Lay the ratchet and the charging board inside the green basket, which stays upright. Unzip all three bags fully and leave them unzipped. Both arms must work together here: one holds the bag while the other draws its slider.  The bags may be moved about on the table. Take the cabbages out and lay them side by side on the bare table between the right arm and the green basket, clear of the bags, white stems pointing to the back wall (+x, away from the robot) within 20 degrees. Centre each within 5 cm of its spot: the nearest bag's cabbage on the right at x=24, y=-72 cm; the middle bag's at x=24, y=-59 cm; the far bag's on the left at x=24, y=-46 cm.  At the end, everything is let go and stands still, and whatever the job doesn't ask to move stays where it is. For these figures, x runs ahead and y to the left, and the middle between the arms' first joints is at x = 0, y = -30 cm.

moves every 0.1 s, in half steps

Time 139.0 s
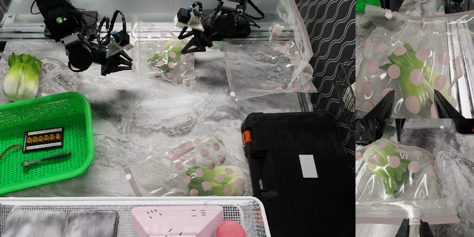C568 R466656361581558507508500400014 L505657384423563489484497599058

R502504464 L512526508506498490500
R500502470504502500500 L512526510506498490500
R500502472 L512526510506498490500
R500502468 L510526510506498490500
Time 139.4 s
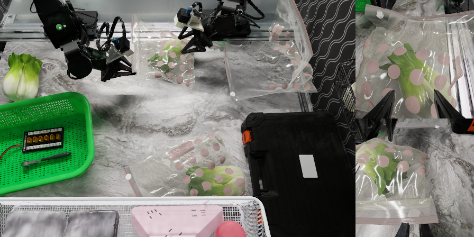C568 R466656355581558507508500400014 L505657384423563489484496599058

R500502468 L512526510506498490500
R500502474 L512526508506498490500
R500502476 L512526510506498490500
R500502472504504502500 L512526510506498490500
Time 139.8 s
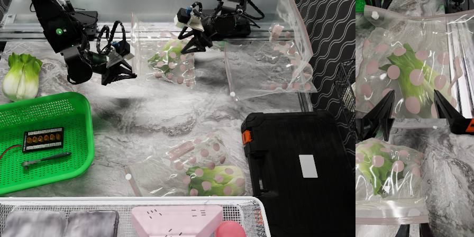C568 R467656352581558508509500400014 L505657384423562489484497599058

R498502468504506502500 L512526510506498490500
R496502470504508502500 L512526510506498490500
R496502474504508502500 L512526512508498488500
R494502476504508502500 L512526512508498488500
